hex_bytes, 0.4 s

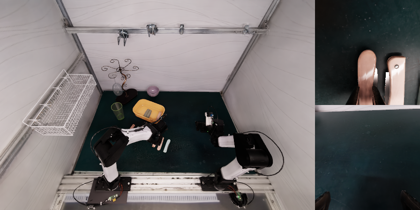R 339 813 508, -17 50 85, 99 10 14, 94. L -9 852 381, 8 97 24, 93 1 -37, 19. Camera 872, 1 77 64, 100 -1 0

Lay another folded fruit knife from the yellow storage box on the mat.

8008008008008008000007FF7FC7FC800800800DED
